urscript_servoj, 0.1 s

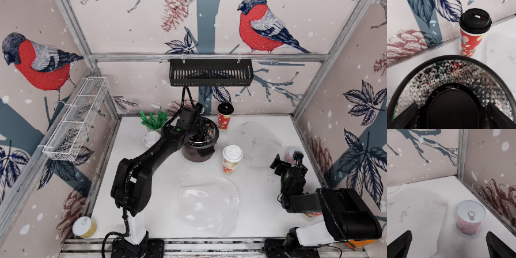R joints 0 86 11 62 22 5, 349 -365 122, 90 -37 -21, -38 -92 -2, 90. L joints -26 107 88 -20 1 0, 481 60 211, 70 -35 -63, -45 -89 0, 81. Camera -105 87 908, 63 0 -77, 0 -100 0
servoj([-0.0075, 1.5096, 0.1996, 1.0796, 0.3914, 0.0860]) # right
rq_move(0) # right
servoj([-0.4579, 1.8701, 1.5423, -0.3447, 0.0117, 0.0004]) # left
rq_move(28) # left

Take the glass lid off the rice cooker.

servoj([-0.4575, 1.8711, 1.5386, -0.3440, 0.0165, 0.0104]) # left
rq_move(31) # left
